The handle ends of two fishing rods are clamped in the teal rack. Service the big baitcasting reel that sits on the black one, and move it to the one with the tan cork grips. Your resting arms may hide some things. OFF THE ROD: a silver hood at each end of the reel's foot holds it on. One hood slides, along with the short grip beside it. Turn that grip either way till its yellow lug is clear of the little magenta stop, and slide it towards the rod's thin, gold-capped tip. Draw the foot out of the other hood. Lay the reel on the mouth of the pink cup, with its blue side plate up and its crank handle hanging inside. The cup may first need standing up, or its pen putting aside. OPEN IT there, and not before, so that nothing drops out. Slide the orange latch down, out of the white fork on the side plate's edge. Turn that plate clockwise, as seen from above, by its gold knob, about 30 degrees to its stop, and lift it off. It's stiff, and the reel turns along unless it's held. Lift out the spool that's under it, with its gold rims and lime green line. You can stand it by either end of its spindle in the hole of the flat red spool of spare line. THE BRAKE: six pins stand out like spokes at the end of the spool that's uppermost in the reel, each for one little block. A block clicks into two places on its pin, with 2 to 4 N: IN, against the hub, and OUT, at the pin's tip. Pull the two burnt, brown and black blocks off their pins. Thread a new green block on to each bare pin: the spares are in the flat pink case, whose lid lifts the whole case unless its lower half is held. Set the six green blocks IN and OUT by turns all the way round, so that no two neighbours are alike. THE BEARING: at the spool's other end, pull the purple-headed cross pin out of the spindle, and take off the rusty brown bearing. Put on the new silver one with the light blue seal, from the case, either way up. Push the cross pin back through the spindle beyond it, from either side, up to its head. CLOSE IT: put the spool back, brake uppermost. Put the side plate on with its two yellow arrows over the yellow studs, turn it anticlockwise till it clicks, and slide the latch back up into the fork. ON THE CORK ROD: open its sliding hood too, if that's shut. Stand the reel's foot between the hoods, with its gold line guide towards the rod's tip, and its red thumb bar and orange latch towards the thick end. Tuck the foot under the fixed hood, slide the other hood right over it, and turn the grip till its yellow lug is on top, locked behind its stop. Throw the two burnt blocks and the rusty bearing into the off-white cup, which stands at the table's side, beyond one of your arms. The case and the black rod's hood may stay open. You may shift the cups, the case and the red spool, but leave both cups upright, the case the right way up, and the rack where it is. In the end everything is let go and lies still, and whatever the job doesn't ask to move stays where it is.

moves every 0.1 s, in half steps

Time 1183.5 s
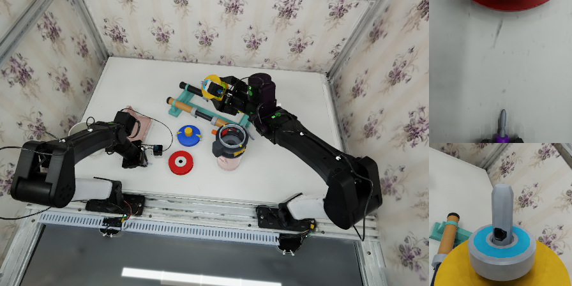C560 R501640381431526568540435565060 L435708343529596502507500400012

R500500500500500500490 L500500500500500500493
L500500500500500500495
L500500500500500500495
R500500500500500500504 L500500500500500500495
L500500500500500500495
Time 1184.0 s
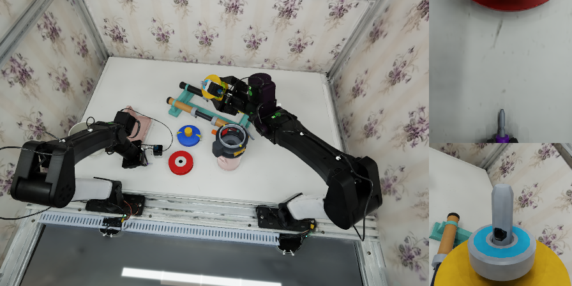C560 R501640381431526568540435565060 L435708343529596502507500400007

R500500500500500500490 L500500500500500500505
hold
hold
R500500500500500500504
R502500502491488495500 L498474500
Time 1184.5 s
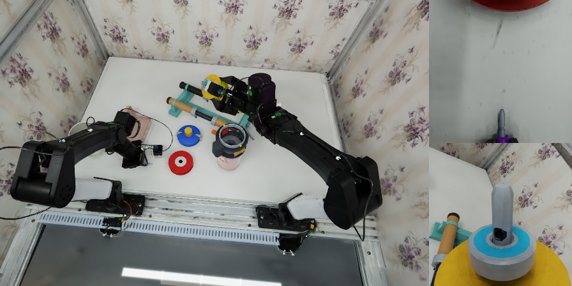C560 R501640381431526567539435565060 L435708343529596502507500400008

R504502504481476488490 L498450502
R500504502472464483490 L516422517505506493500
R496522496464458477504 L531404529513514487500
R490548483455452474500 L552394539516524478500
R490560475451452473500 L568388542519532472500
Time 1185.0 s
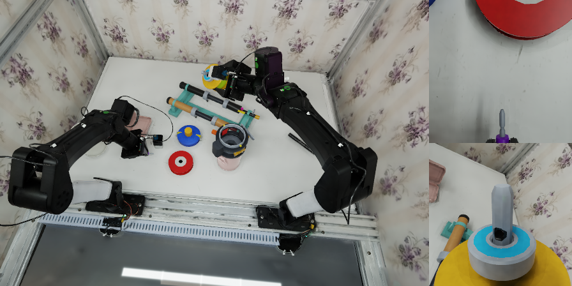C560 R502632385424539552522440577060 L439694350534594507501507400008

R493560471460464480490 L577382547521536468500
R495556466471474487490 L581382549523538466500
R497552466479484492504 L581382549523540464500
R498540478485488495500 L583380548523542464500
R497532486488492497490 L583376550525542463500
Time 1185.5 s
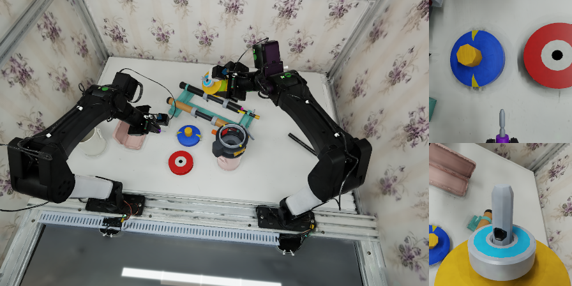C560 R502636382422548539510448585060 L453672363552584512483524404008

R497530488490492497490 L583374550524542462500
R497528492490494499490 L583374546526542461500
R498522496492496499504 L583374546526542461500
R500516498 L583374544527542463500
R500510498496500498490 L581374545527542463500
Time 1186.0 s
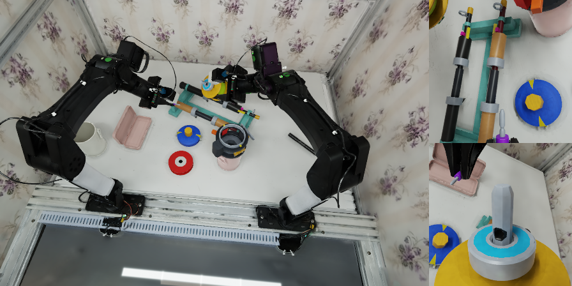C560 R501639381421551534507451587060 L468650376571570512469545416008

R500506500 L576380541525542463500
R500504500500500500504 L572386535523540466500
L564414522517534470500
R500502502500500500490 L559438508514526477500
R500496502 L550470493506518483500
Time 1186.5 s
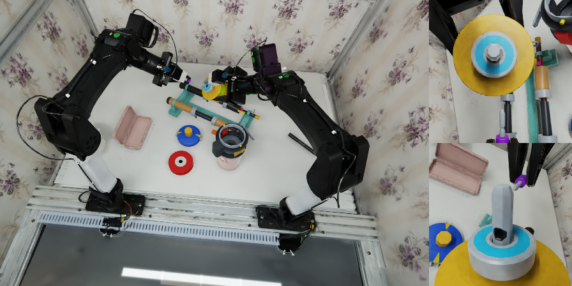C560 R501640381421551533506453588060 L481635384582557505463559429008

R500494504 L545484492505512487500
R500494502502502500504 L538486494505508489500
R498494502 L532488497503504492500
R498494502502500502490 L520492498501502492500
R500494502 L512492501501500494500
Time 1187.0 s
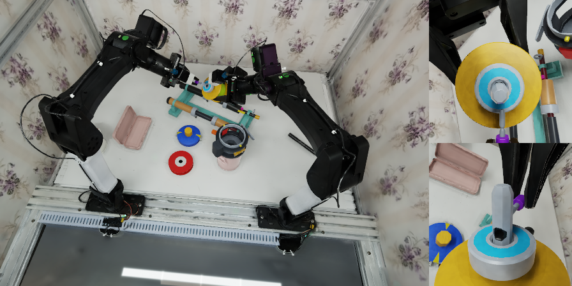C560 R501640381421551534506453588060 L486635383583555502462561431008

R500494502 L506490503501500494500
R498494502502500500504 L504486502503502494500
R498494502 L504486502503502494500
R498494502502500500490 L504486500504502496500
R500494502 L504488500
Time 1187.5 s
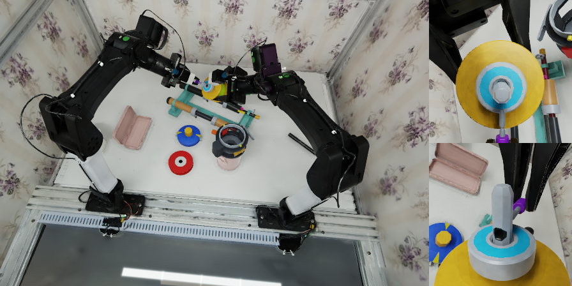C560 R501640381421551534507453588060 L487635383584555503462562431008

R500494502502500500504 L502488498
L502490498
R500498500502500500490 L502490498
L502492500
R500502500500500500504 L500492500
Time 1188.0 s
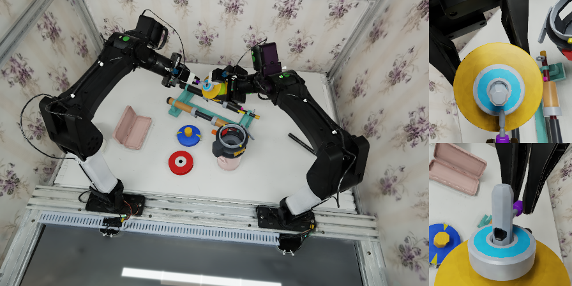C560 R501639381421551534507452587060 L487634383584554502462562431008

L500494500
R500502500500502500490 L500494500
hold
hold
R502504500500502500504
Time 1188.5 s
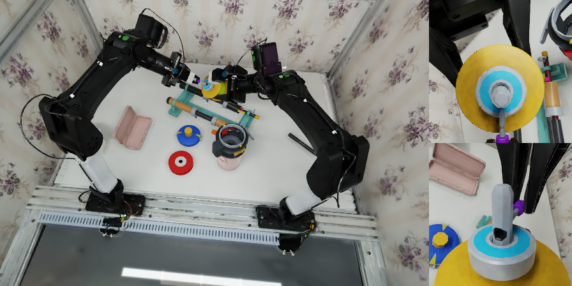C560 R501639381421550534507451587060 L487634383585553503463563432008

R502504500
R502506500498502498490
R504504500
hold
R502502498498500500504
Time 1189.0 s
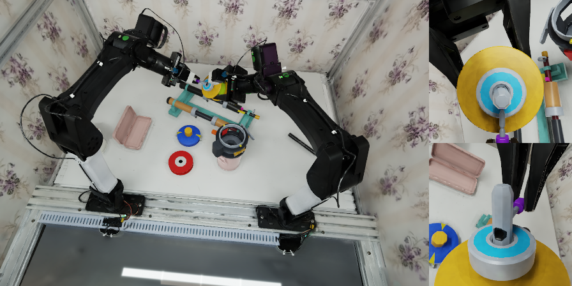C560 R501640382421551535507451587060 L487634383585553503463563432008

hold
R500502496498500500490
hold
L502500500
R502500498500500500504 L504500498
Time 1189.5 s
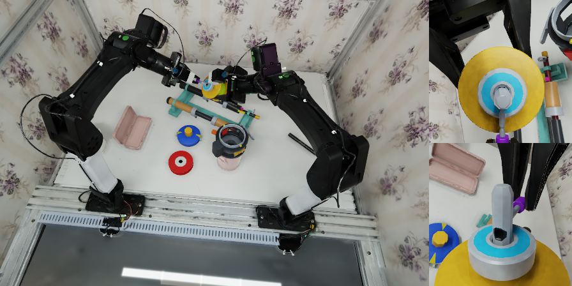C560 R501640381421551535507451587060 L487634383585553503463563432008

hold
R500498498500500500490
R500496498
R500496498500500500504
hold
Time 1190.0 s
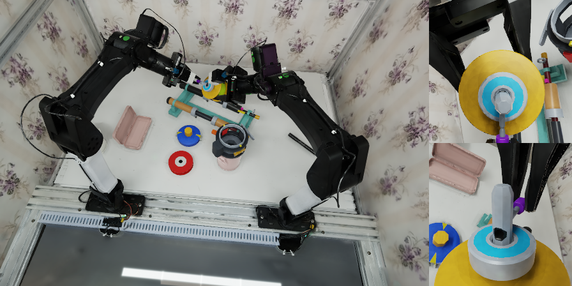C560 R501640381421551535507452587060 L488634383585553502462563432008

R502496500500500500490
R502496500
R500496500
R498494498502500500504
R500494500
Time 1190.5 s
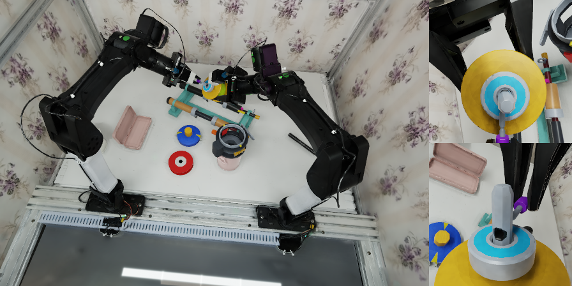C560 R502640381421551534507452588060 L488634383585553502463563432008

R500494500502500502490
R500494502
R500496500502500500504
hold
R500498502500500500490
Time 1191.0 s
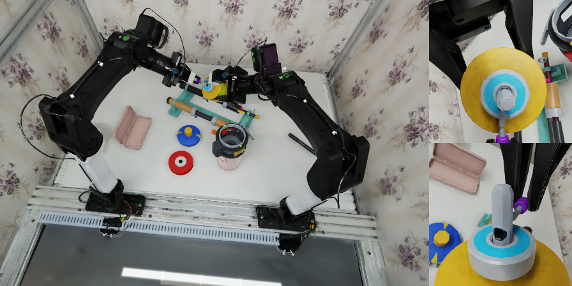C560 R502640381421551535507452587060 L488633383585553503463563432008

hold
R500498502500500500504
L500504500
R498498500500498500490 L502506498
L502506498
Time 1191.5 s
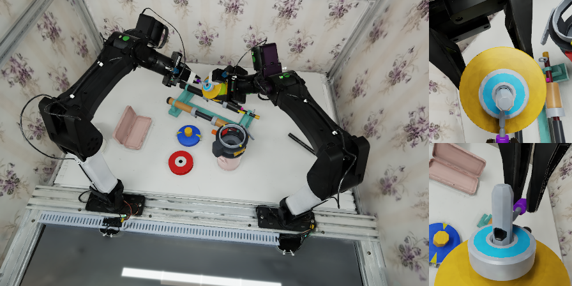C560 R502639381421551535507452587060 L488633383585553503463563432008

L502508498
R498506500500500500504 L500508500
R498506500 L500508500
R500506500500500500490 L500508500
R500506502 L500508500
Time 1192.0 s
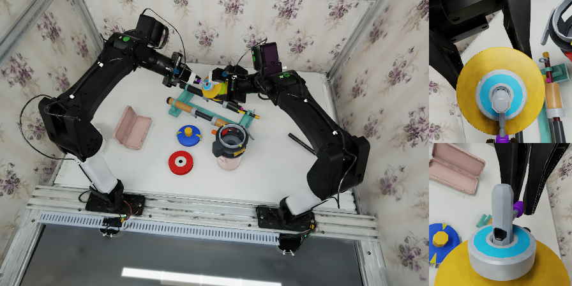C560 R502639381421551535507451587060 L488634383585553503463564432008

R500506502500500500504 L500506500
R500506500 L500504500
R500506500500500500490
R498504500
R498502500500500500504
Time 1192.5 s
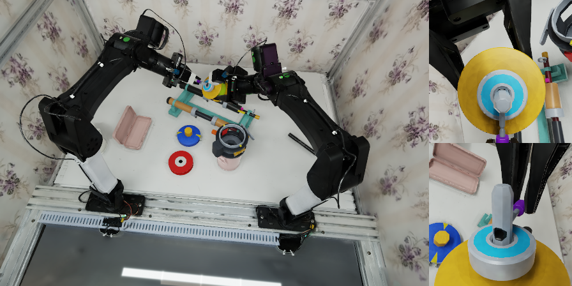C560 R502640381421551535507452587060 L488634383585553503463563432008

hold
R500500502500500500490
hold
R500500502500500500504 L502502498
L504500496
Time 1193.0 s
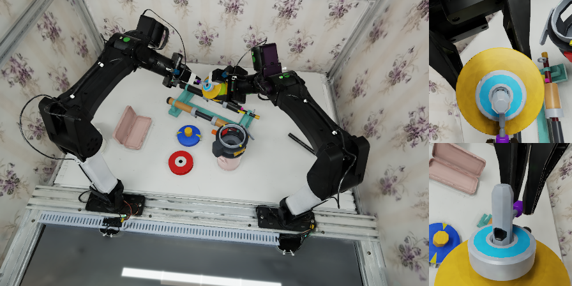C560 R502640381421551535507452587060 L488634383585553503463563432008

R500500500500500500490 L506498495500498502500
L506496495
L505494493
R500500500500500500504 L505492493
L506492495
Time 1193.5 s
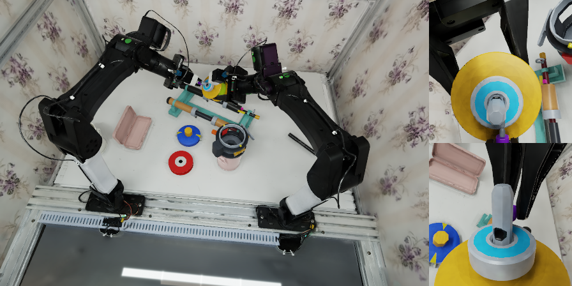C560 R502640381421551535507452587060 L489635382584555503462562431008

R500500500500500500490 L504492498
L504492498
R500500500500500500504 L504492498
L504492498
R500500500500500500490 L504492498
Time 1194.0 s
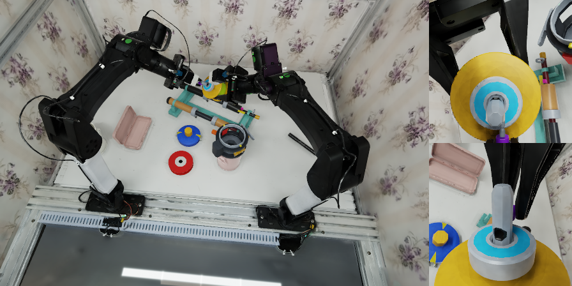C560 R502640381421551535508452587060 L489635382583555504462562431008

L502492498
L502492498
R500500500500500500504 L502492498
L502492498
R500500500500500500490 L502494498
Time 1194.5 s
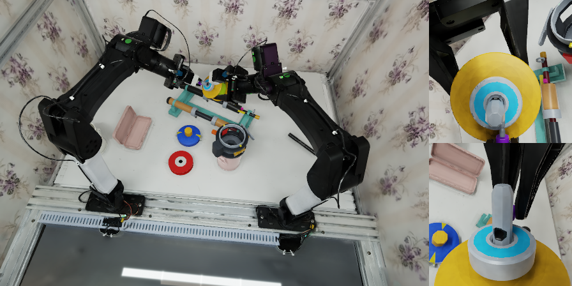C560 R502640381421551535508451587060 L489635382583555504462562431008

L502494498
R500502498498500500504 L502494498
L502494498
R500502498498498500490 L502494498
L502494498
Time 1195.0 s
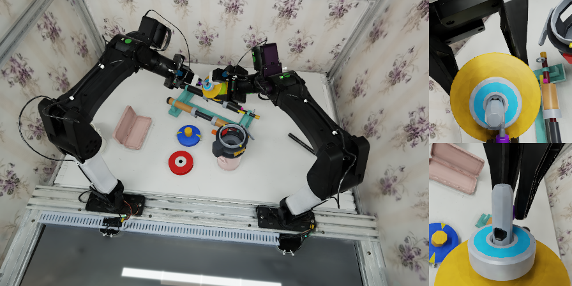C560 R502639382421551535508451587060 L489634382583555504463562431008

R500502498498500500504 L502494498
L502496498
R500502498498500500490 L502496498
L502496498
L502496498
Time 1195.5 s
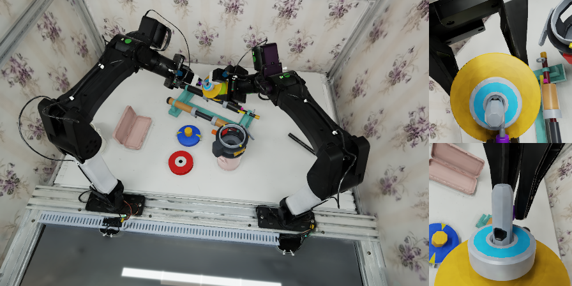C560 R502639381421550535508451587060 L489634382583555504463562431008

R500502500500500500504 L502496498
L502496498
R500502500500500500490 L502496498
hold
hold
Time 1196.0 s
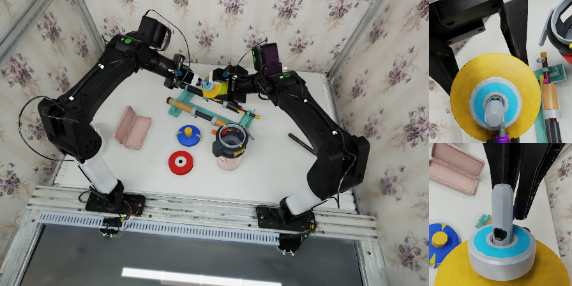C560 R502639381421550535508451587060 L489634382583555504463562431008

R500502500500500498504
L496498504
R500502500500500498490 L493498509
L489498511
R500502500500500498504 L487498513
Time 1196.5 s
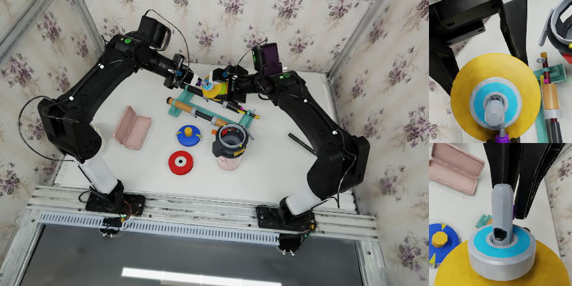C560 R502639381421550535508451587060 L489634382584554504462563432008

L489498513
R500502500500500498490 L491500511
L493502513
R500504500498500498504 L495502513
L495504513
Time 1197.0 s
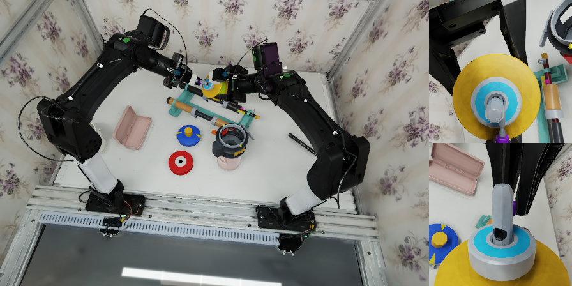C560 R502639381421550535508451587060 L489633381584554504462564433008

R500504500498500498490 L493506513
R500508500 L495508513
R500510498 L497512510
R500506500498500500504 L499514508
R498498502 L497520506496496504500
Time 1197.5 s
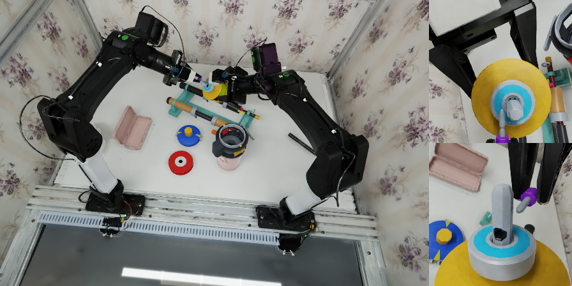C560 R502641381422553534507454588060 L489631382586551502463565433008

R498490502504500504490 L495522507497496506500
R498490502504500504490 L495522507499494506500
R498490502504500504490 L495522507497496506500
R498490502504500504504 L494520505497496506500
R498488502 L494512505499496506500
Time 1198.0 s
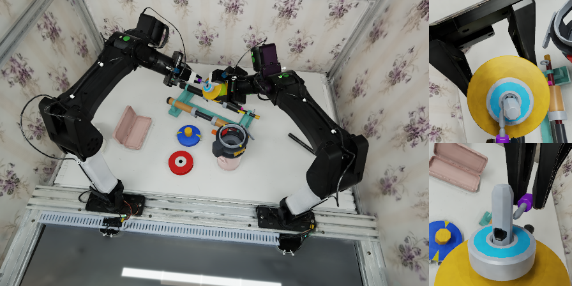C560 R502641381422552534507453588060 L489633383585552503463564433008

R500490500504500504490 L494508503
R500490498 L496506500
R500492496 L498504498
R502488496500500502504 L498504496
R502488496 L498502496
